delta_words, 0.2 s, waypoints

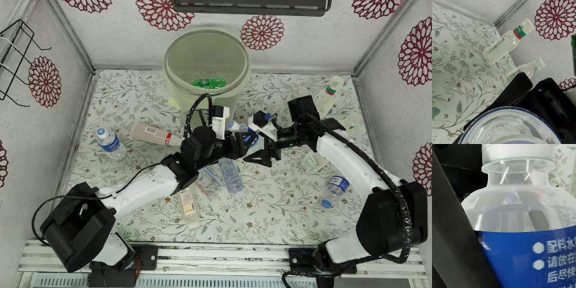R 112 686 330, -86 51 1, 13 20 97, 90. L 97 655 349, 79 26 55, 54 -71 -45, 59. Camera 860, 2 90 44, 100 -2 0

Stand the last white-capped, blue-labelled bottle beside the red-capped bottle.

R right 15 up 3 near 14 tipnear 2 ccw 2 open 1 L left 1 down 6 near 4 cw 1 tipleft 1 close 14
